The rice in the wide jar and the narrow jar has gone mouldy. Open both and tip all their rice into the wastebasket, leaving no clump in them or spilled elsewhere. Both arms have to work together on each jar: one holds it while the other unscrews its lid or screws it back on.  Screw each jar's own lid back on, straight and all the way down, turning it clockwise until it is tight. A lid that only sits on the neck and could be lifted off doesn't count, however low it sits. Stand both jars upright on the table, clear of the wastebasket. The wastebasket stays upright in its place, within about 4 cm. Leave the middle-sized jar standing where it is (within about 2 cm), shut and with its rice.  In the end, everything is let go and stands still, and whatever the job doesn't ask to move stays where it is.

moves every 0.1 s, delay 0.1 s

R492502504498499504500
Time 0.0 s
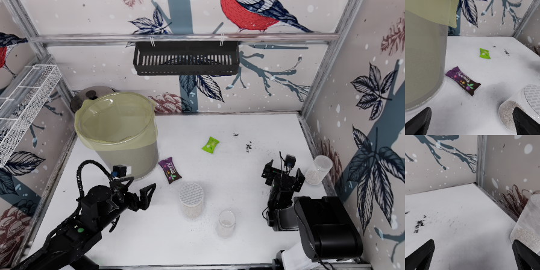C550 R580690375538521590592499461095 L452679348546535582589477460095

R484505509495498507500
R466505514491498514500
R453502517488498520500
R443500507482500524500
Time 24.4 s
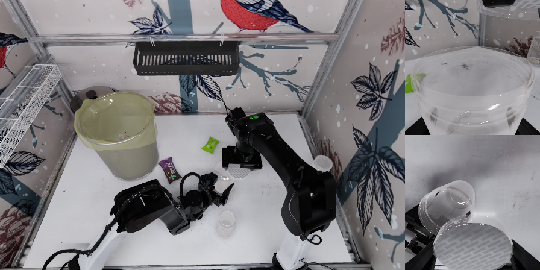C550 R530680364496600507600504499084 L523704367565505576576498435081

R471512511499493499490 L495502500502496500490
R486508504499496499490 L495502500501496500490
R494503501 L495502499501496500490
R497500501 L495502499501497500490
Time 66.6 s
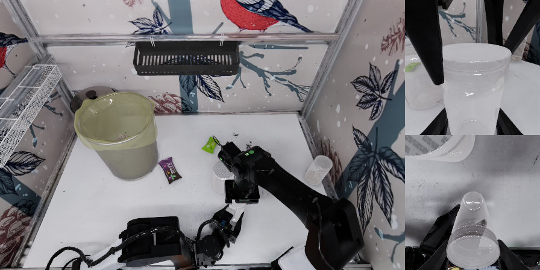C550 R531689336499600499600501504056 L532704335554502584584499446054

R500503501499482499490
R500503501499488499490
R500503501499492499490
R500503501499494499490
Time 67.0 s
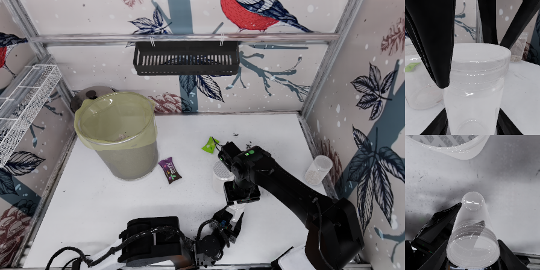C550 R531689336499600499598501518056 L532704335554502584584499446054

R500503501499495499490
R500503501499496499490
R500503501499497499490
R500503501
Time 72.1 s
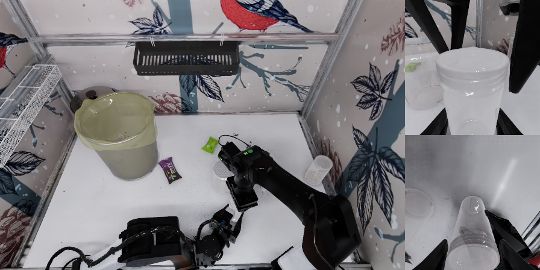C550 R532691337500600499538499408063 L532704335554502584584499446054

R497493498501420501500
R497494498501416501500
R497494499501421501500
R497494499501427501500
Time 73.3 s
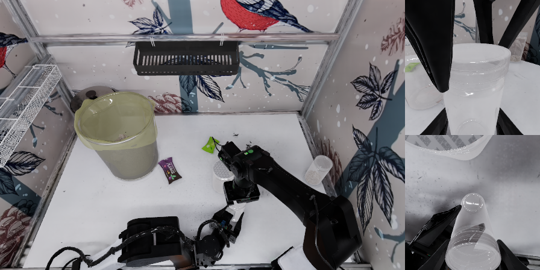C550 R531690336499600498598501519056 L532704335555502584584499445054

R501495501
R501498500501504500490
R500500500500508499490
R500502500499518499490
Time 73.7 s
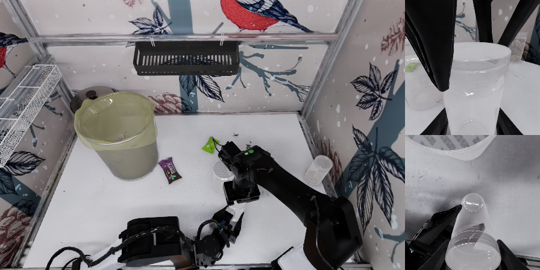C550 R531690336499600499598501520056 L532704335555502584584499445054

R500503500498526498490
R500503500498535498490
R500503500498540499490
R500503500499543499490
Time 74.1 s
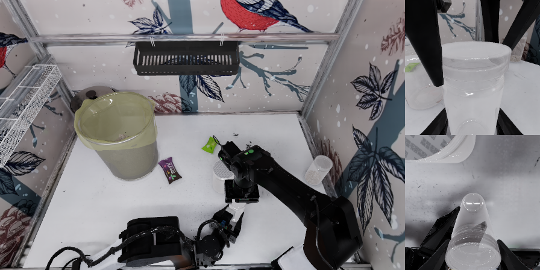C550 R531690337499600499600501498056 L532704335555502584584499445054

R500502500499544499490
R500501500499543499490
R500500500499542500490
R500500500500530500490
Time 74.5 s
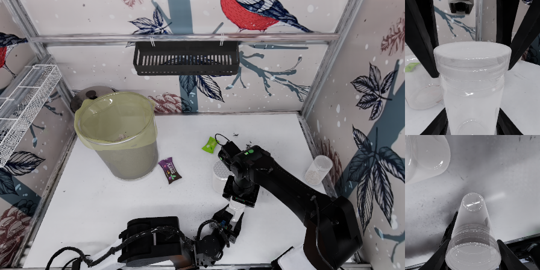C550 R531690337498600499592501460056 L532704335555502584584499445054

R500500500500520500490
R500500500500511499490
R500500500500507499490
R500500500500505499490
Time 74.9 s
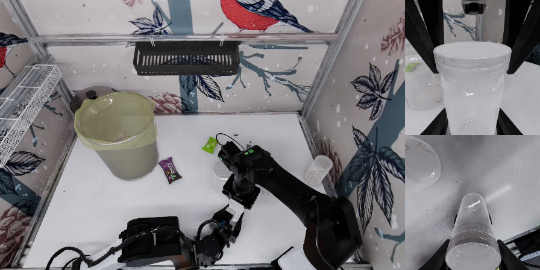C550 R531690337498600499583501444056 L532704335555502584584499445054

R500500500500503500490
hold
hold
hold
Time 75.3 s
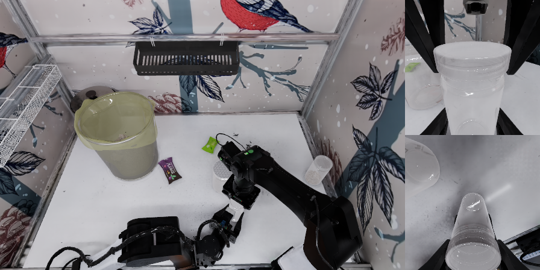C550 R531690337498600499581501441056 L532704335555502584584499445054

R500500500500500500514
R500500500499500500514
R500500500500500500511
hold
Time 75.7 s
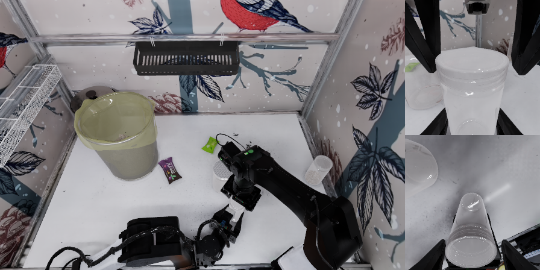C550 R532690336499600498581500441068 L532704335554502584584499446054

R498501502
R498501501
R498501501
R498501501
R498501501
hold
R499498500501483501500
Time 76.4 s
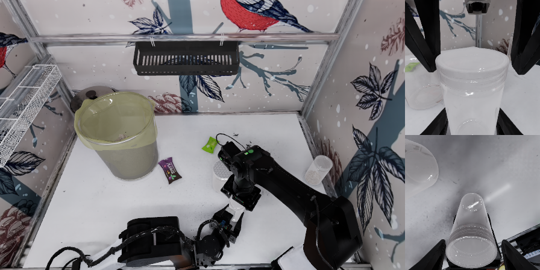C550 R531690336499600499581500441068 L532704335554502584584499446054

R499494500502466501500
R500494499502454501500
R500494499503450500500
R500496499502462500472
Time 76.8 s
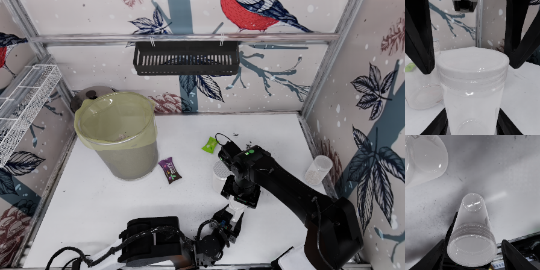C550 R531689337498600500593501464068 L532704335554502584584499446054

R500498499501476500472
R500499500500487500485
R501499499500492500487
R500499499500495500487
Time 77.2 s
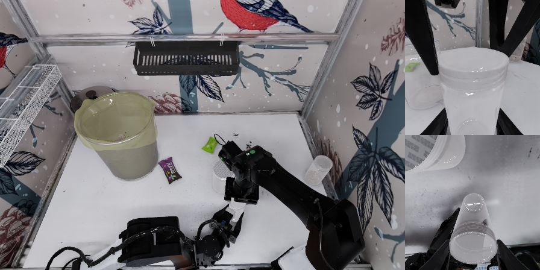C550 R531689337498600501599502487055 L532704335555502584584499445054

R501499499500497500487
hold
hold
hold
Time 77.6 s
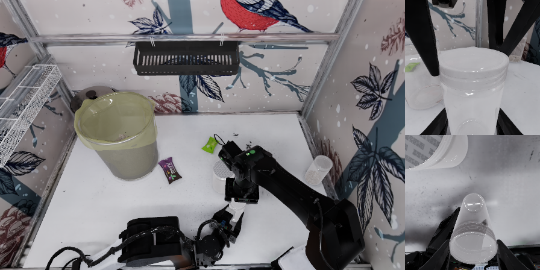C550 R531689337498600501600502491055 L532704335555502584584499445054

hold
hold
hold
R500503499498496499490
R500506500497492498490
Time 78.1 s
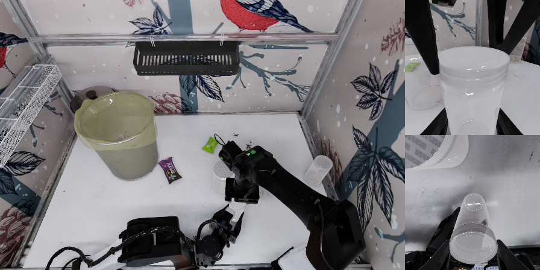C550 R531688337498600501600502491055 L532704335555502584584499445054

R500507499497486498490
R500509499496481497490
R501508500496479497490
R501508500497479498490
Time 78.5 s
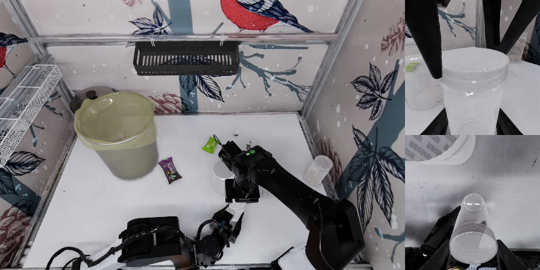C550 R531689337498600501600502504055 L532704335555502584584499445054

R501508500497484498490
R501507500497490498490
R501508500497495498490
R500508500497497498490
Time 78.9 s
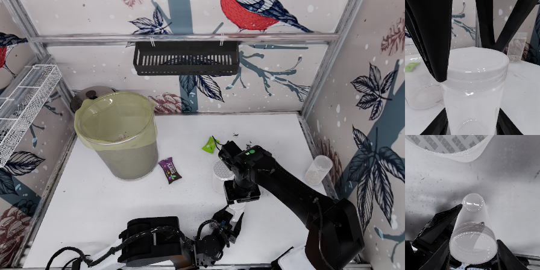C550 R531689337499600500598501519055 L532704335555502584584499445054

R500508500497499498490
R500507500497499498490
R501507500497500498490
R501507500
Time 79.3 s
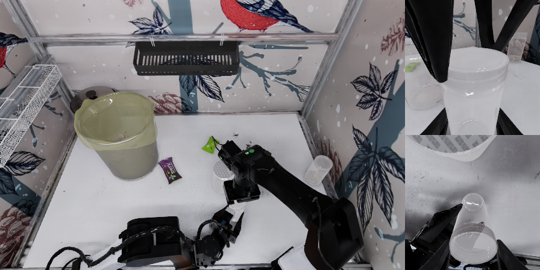C550 R531689337499600500598501520055 L532704335555502584584499445054

R500507500
R500507500
R500507500
R501507500
R500507500
R500507499498508499490
R500507499498516499490
R500507499498527499490
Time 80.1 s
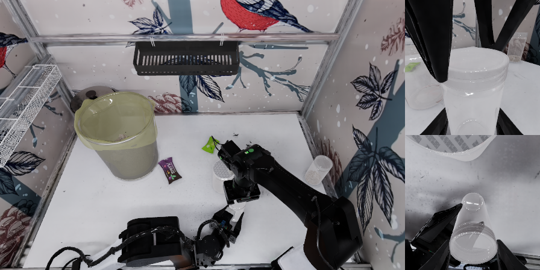C550 R531689337499600499598501518055 L532704335555502584584499445054

R500507499498535499490
R500506499498543499490
R501506499499548499490
R501506499499555500490
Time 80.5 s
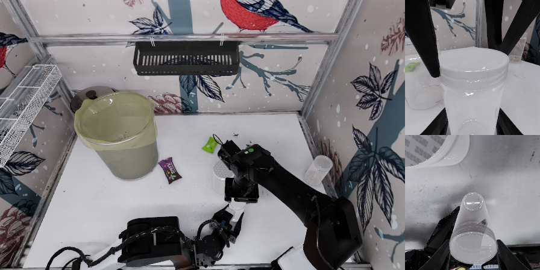C550 R531689337499600499599501488055 L532704335555502584584499445054

R501505499499561500490
R501504499499565501490
R501504498499568501490
R500503499499567501490
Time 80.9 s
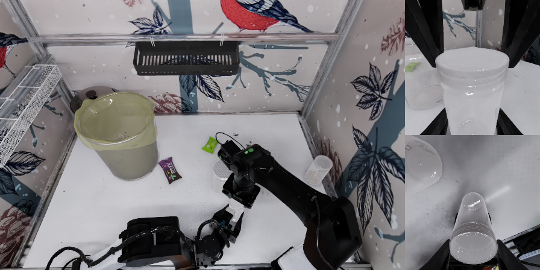C550 R531689337499600499579501439055 L532704335554502584584499446054

R499503499500566501490
R499502499500560502490
R499502499500555502490
R500502499500540502490
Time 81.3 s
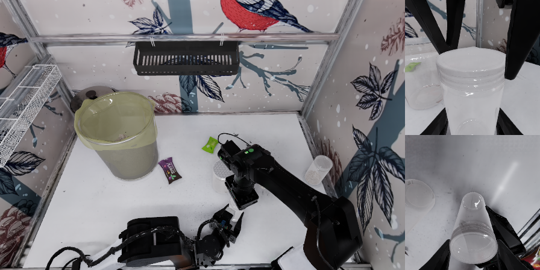C550 R531689337498600500535501406055 L532704335554502584584499446054

R499502499500527501490
R499502499500517501490
R499502498500512501490
R500502499500509501490
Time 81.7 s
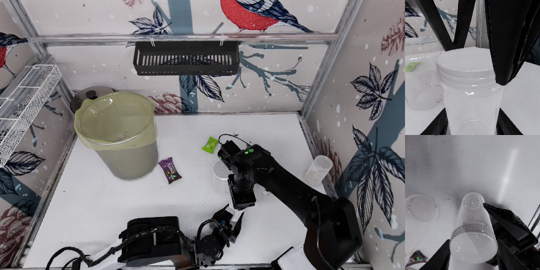C550 R531689337498600501514501401055 L532704335554502584584499446054

R500502499500508501490
R500502499500506501490
R499502498500506501490
R499502499500505501490
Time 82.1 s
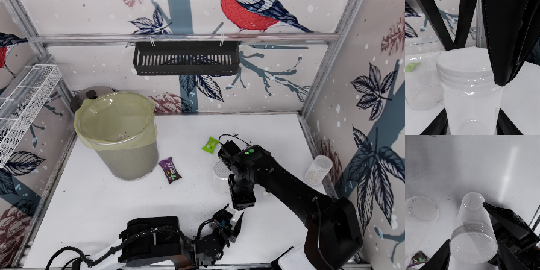C550 R531689337498600501512501401055 L532704335554502584584499446054

R499502499499505501490
R499502499499505501490
R499502499499505500490
R499502499499505500490
R500502499499505500540
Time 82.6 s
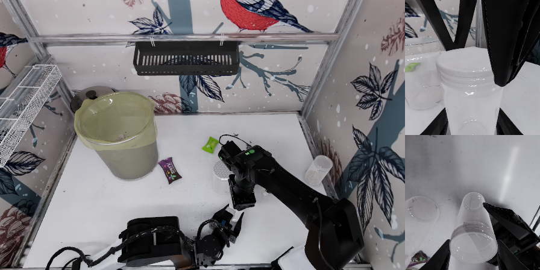C550 R531689336498600502512502401055 L532704335554502584584499446054

R500502499499506500540
R500501498499503500527
R499501490496499500500 L500500505
R499501490495499500500 L500500504
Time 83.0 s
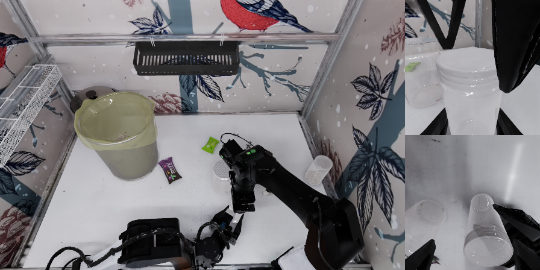C550 R532689339498600505505505400093 L532704334555502584584499445054

R499501490495498500500 L500500504
R498501490495498500500 L500499504
R498501489495498500500 L500500504
R498501490495498500500 L500500504
R498501490495498500500 L501499504
R498501490495498500500 L500500504
R498501490495498500500 L500500504
R498501490495498500500 L500500504
R498501489495498500500 L501500504
R498501489495498500500 L500500504
R498501490495498500500 L500499504
R498501490495498500500 L500500504
R498501490495498500500 L500500504
R498501489495498500500 L500499504
R498501489495498500470 L500500504
R498501489495498500470 L500499504
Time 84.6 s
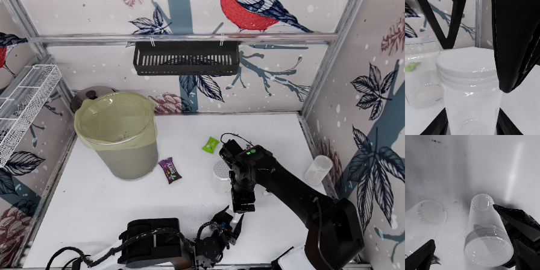C550 R532689339497600505505505400087 L532704334555502584584499445054

R499499492497498499483 L500500502
R500496497
R500496497
R500496497
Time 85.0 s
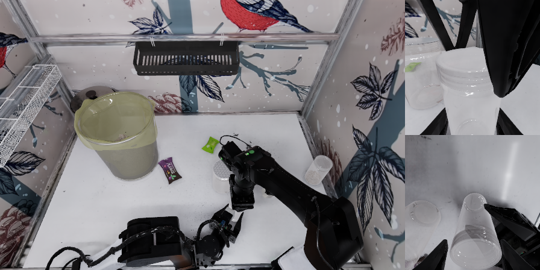C550 R531690337497600502505502400063 L531704335554502584584499446054

R501496498
R501497498
R500492498501498502500
R500487498504498503500
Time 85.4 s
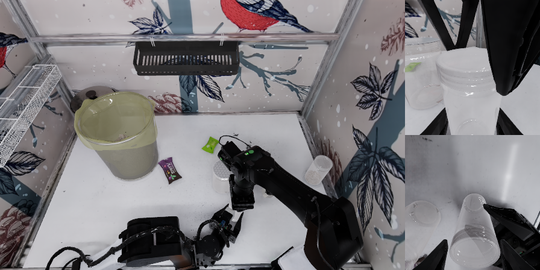C550 R532690337498600502505502400063 L531704335554502584584499446054

R501476498509498506500 L501500499500500500540
R501466498514498509500 L501500499500500500540
R502459498518498511532 L502486499500500495527
R504457501521499512532 L503466499502500488500
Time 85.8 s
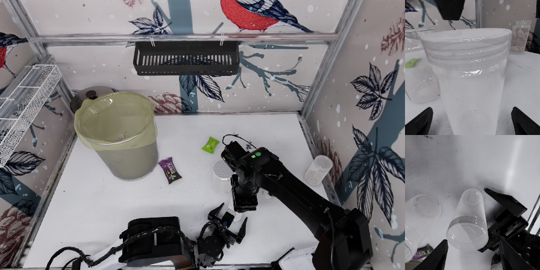C550 R532683334492599507506507400071 L531709335554507584584505446092

R504463503519499510517 L500460493502502487500
R503470505517500508500 L497456487502503488500
R501482508512500505500 L486451478502505489500
R499489511509500503500 L479448471501506490500
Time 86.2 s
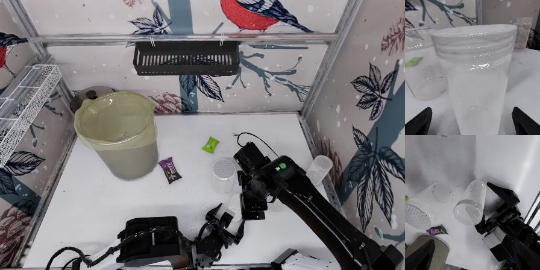C550 R533673331483596521504522402095 L528708334554509584584506446093

R498492513508500502500 L469450468501507491500
R498493513508500502500 L464452470501507491500
R498493513508500502500 L467457478501505491500
R498493513508500502500 L474460484501504490500
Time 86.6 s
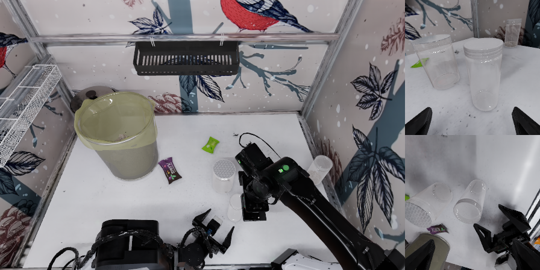C550 R534672330482596521504522403095 L516702325558513580580510440093

R498493513507500502500 L489463491501502488500
R499495511506500501500 L498468494501502488500
R500496508504499500500 L504472496501501488500
R501498505503499499500 L504473496501501488500
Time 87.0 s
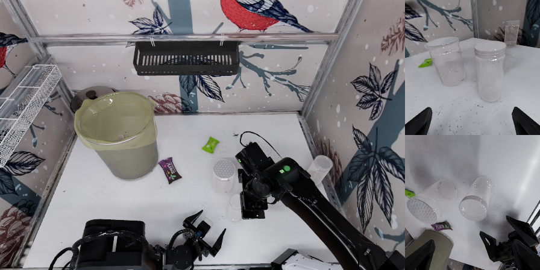C550 R533671332480595525503527404095 L511699323559513579579511439093

R502498503 L504473496501501488500
R501499502 L504473496501502488500
L504474497501501488500
L502478498501501490500
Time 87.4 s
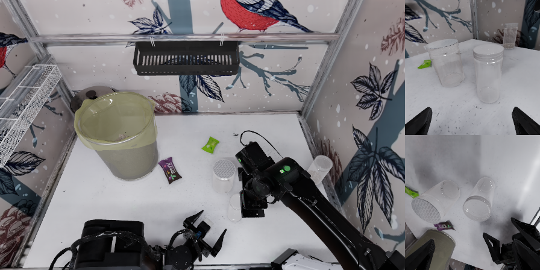C550 R533671333481594527503528404095 L511697322560511579579508439093

L501486499501501493500
L501493499501500496500
L500498500
hold
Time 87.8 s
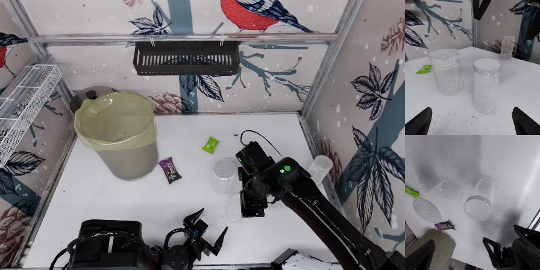C550 R533671333480594528503529404095 L512692322561506579579502439093

L500503500
L500504500
L500504500
L500504500
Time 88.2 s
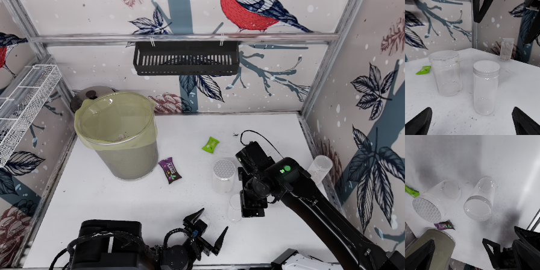C550 R533671333480594528504529404095 L512691322561505579579501439093

L500504500
L500504500
L500504500
L500504500
L500504500
L500503500
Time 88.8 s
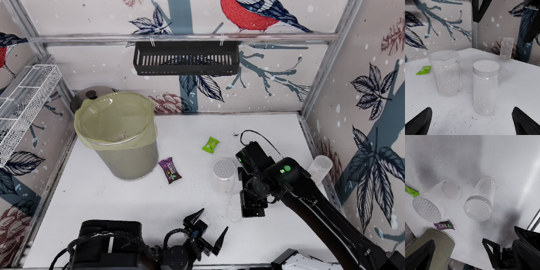C550 R533671333480594528504529404095 L512691322561505579579502438093

L500502500
hold
hold
hold
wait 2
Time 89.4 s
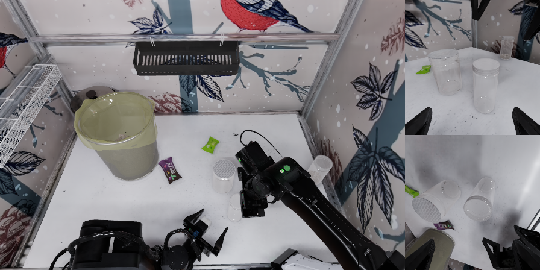C550 R533671334481594527504529404095 L512692322561505579579503438093

hold
hold
hold
hold
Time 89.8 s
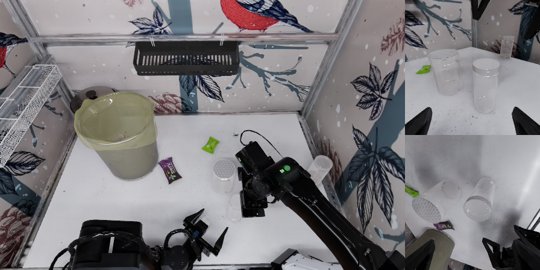C550 R533671333481594527504529404095 L512692322561506579579503438093

done
